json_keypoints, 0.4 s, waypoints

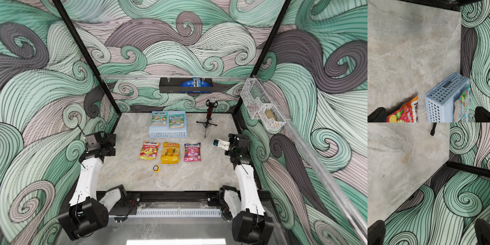R 297 -363 205, 79 -16 -60, 59 -11 80, 90. L 294 393 197, 72 13 -68, 69 -8 72, 87. Camera -118 -49 894, 64 -1 -77, -1 -100 1
{"right": {"points": [202.8, -343.7, 276.7, 264.8, -357.0, 160.8, 329.5, -369.7, 249.5]}, "left": {"points": [207.7, 377.3, 278.6, 331.1, 388.3, 235.0, 256.8, 397.2, 158.4]}}

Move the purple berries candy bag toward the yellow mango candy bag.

{"right": {"points": [207.6, -359.1, 275.6, 259.2, -368.0, 154.3, 332.1, -379.5, 236.5]}, "left": {"points": [207.6, 377.3, 278.7, 331.3, 388.3, 235.4, 256.8, 397.2, 158.5]}}
